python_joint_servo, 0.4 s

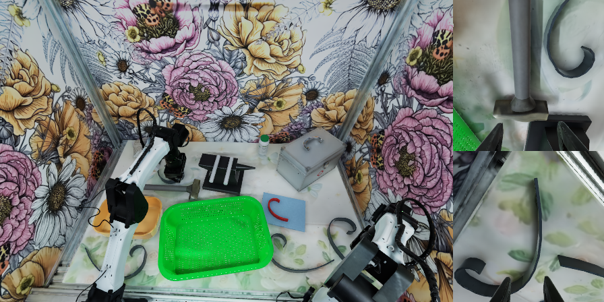R joints -47 84 60 -64 -1 93, 169 -487 89, 4 -2 -100, -64 77 -4, 31. L joints -18 140 143 -89 0 -105, 459 157 112, 7 -2 -100, 100 -4 7, 53. Camera -117 -58 877, 68 2 -73, 2 -100 -1
right.servo_j([-0.824, 1.461, 1.045, -1.115, -0.018, 1.616])
right.gripper.move(0.031)
left.servo_j([-0.307, 2.439, 2.489, -1.553, 0.008, -1.837])
left.gripper.move(0.053)

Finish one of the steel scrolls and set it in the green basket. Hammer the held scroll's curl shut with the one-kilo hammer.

right.servo_j([-0.824, 1.468, 1.042, -1.146, -0.012, 1.623])
right.gripper.move(0.030)
left.servo_j([-0.307, 2.454, 2.506, -1.568, 0.009, -1.846])
left.gripper.move(0.052)
